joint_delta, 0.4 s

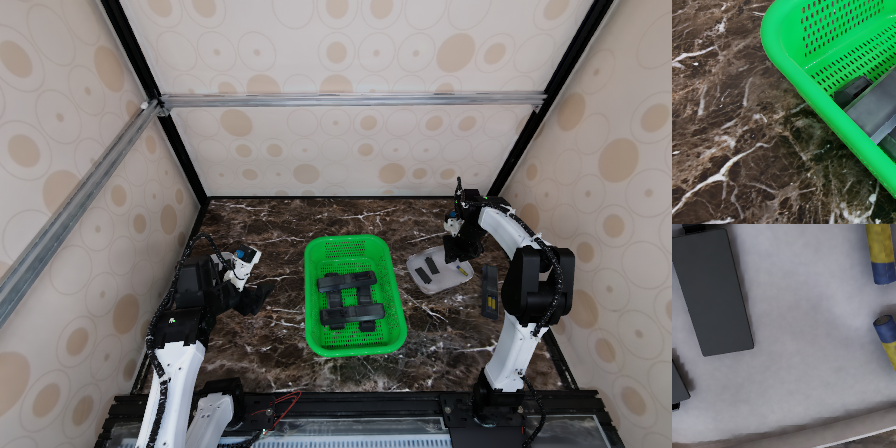R joints -1 113 93 -67 0 -6, 388 -311 103, 6 0 -100, 9 -100 0, 40. L joints 6 45 44 -41 31 26, 247 244 225, 69 -45 -57, -55 -83 -1, 74. Camera -129 65 881, 65 -1 -76, -1 -100 1

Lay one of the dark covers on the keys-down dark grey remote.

R533568583471504464501 L500500500500500500501
